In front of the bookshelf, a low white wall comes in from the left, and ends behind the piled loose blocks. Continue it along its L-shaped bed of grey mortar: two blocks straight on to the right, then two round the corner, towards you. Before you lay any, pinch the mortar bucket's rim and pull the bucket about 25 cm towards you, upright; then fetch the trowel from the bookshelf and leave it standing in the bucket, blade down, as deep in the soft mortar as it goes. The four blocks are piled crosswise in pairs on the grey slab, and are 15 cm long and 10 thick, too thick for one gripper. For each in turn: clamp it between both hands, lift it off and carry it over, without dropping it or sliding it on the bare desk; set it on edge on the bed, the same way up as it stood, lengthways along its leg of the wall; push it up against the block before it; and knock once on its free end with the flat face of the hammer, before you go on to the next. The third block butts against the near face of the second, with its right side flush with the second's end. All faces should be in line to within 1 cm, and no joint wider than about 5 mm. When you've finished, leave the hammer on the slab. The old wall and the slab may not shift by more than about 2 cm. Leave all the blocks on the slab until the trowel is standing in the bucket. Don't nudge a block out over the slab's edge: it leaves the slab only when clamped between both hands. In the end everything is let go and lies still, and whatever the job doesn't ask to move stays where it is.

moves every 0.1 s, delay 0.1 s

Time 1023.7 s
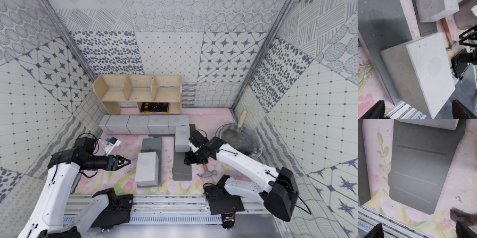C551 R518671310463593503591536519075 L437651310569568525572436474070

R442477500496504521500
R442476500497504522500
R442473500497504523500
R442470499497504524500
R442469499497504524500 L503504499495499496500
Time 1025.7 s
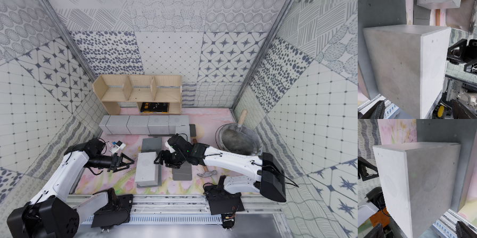C551 R477655303424565496564576506075 L442660307581558508557418504070

R477507504502502504500 L517510511503497499500
R479507504502502504500 L514510517504495500500
R482505505502502504500 L511509519503494500500
R487502505502502504500 L507505518504495500500
R491502504502502502500 L505503513503497500500
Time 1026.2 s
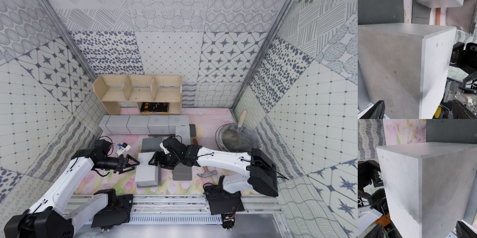C551 R469657302421562495561579506075 L448664307582557508556418506070

R494503503 L504503508503499500500
R495506501501501500500 L505503504503501501500
R496507501 L505503501503502501500
R496508501501500499500 L505503500503502501500
R497507501 L504503501503502501500
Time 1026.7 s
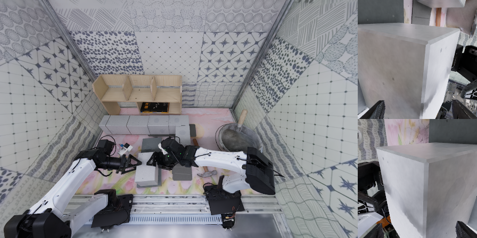C551 R467658302421561495561579506075 L450665307582556507556417508070

R498505501 L503502503504501501500
R498503502 L501501505504501501500
R499501502 L500501505504500501500
R499501502 L500500505504500501500
R499502502 L500500505504500501500
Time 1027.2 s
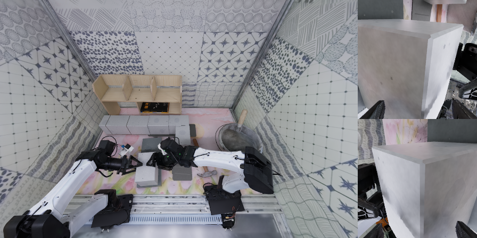C551 R467659302421561495561579506075 L451666306583556505556417508070

R499502502 L500500506504500501500
R500502502 L500500505504500501500
R501502501 L499501503
R501502500 L499501502
R501502500
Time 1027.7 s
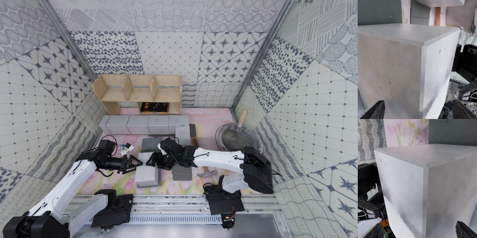C551 R466659302421561496561579507075 L451666307583556507556417505070

R501502499
R501502499
R501502499
R501502499
R501502500
R501502500
R501502499
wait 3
